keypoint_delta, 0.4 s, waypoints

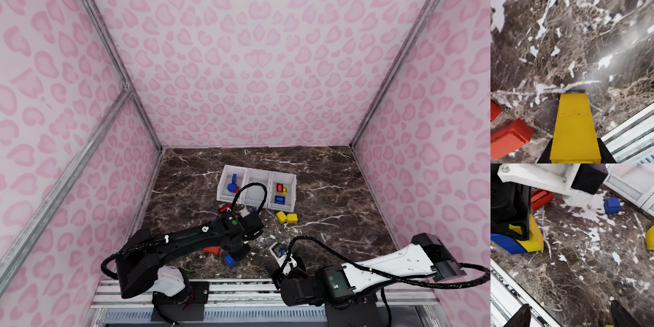R 94 770 191, -51 62 60, 77 1 64, 69. L -43 815 237, 3 100 1, 71 -1 -70, 31. Camera 889, -1 77 64, 100 1 0

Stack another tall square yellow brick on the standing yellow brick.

R437562478455437500478433539 L503513500500501480476500504
